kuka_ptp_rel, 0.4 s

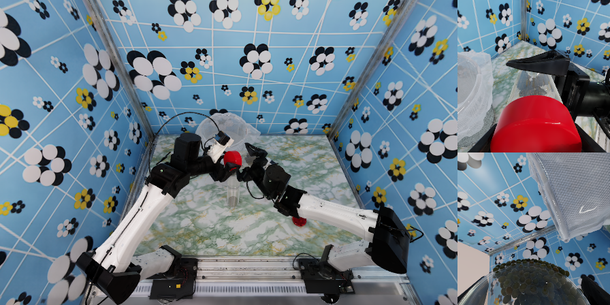R joints 54 82 56 26 24 115, 329 26 323, 87 50 -1, -23 37 -90, 92. L joints -28 68 79 -38 29 8, 271 69 363, 45 -79 -42, -84 -54 10, 69. Camera -118 77 881, 64 0 -77, 0 -100 0

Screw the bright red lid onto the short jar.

R: PTP_REL {A1 1.74, A2 -4.97, A3 -4.38, A4 -0.99, A5 2.21, A6 -0.13}
R: GRIP(92.4)
L: PTP_REL {A1 0.06, A2 -0.16, A3 -0.02, A4 0.07, A5 0.10, A6 -0.02}
L: GRIP(27.8)
